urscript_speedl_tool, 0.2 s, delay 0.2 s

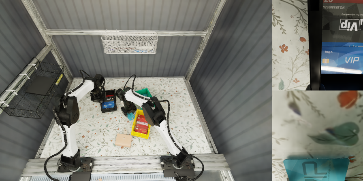R -49 858 468, 7 99 -9, 84 -1 54, 53. L -272 786 538, 0 100 6, 99 -1 15, 11. Camera 871, 0 77 64, 100 0 0

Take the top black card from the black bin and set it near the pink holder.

speedl(in_tool([-0.003, -0.013, -0.023, 0.01, 0.00, 0.15]), a=5) # right
rq_move(118) # right
speedl(in_tool([-0.004, -0.005, 0.006, -0.02, -0.02, 0.01]), a=5) # left
rq_move(153) # left
